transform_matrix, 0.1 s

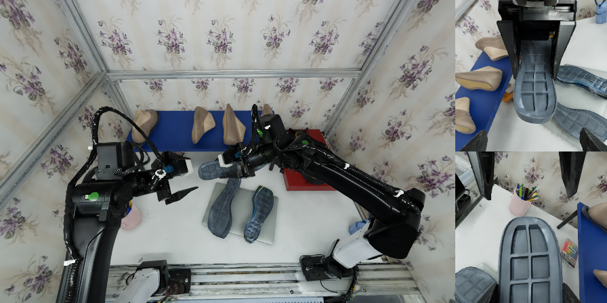R 247 71 328, 5 88 -48, 89 18 42, 53. L 213 163 358, 41 -80 -43, -88 -23 -42, 82. Camera -74 83 789, 64 -6 -76, -8 -100 1
right matrix: -0.450 0.892 0.049 0.247 0.447 0.177 0.877 0.071 0.773 0.417 -0.478 0.328; gripper: 0.053
left matrix: -0.237 -0.880 0.413 0.213 -0.550 -0.228 -0.803 0.163 0.801 -0.417 -0.430 0.358; gripper: 0.082

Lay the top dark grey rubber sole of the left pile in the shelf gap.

right matrix: -0.450 0.892 0.047 0.246 0.445 0.178 0.878 0.071 0.774 0.415 -0.477 0.329; gripper: 0.012
left matrix: -0.244 -0.876 0.416 0.212 -0.550 -0.228 -0.803 0.162 0.798 -0.425 -0.426 0.359; gripper: 0.081
